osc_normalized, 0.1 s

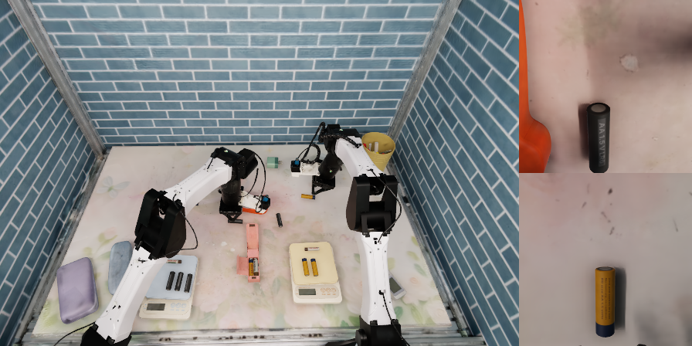R 498 -243 56, 5 25 -97, 98 -18 0, 29. L 400 33 47, -3 2 -100, -100 8 3, 22. Camera -143 -31 866, 66 -2 -75, -3 -100 1

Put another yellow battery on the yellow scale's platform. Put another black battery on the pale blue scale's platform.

[-0.003, 0.013, -0.064, -0.001, 0.003, -0.001, 0.36, -0.004, 0.001, -0.061, 0.001, 0.006, -0.002, 0.54]
